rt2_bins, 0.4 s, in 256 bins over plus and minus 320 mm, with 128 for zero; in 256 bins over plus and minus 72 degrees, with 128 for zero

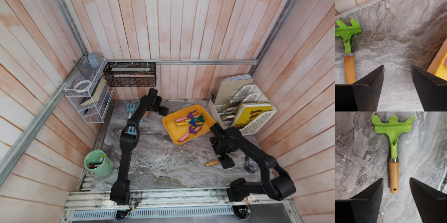R 187 -244 90, -8 -5 -100, -98 -17 9, 36. L 551 114 95, 42 -30 -86, -49 -87 7, 38. Camera -111 67 892, 63 -2 -77, -2 -100 0

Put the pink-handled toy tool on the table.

0 128 128 128 128 128 128 146 74 80 137 121 146 94 144
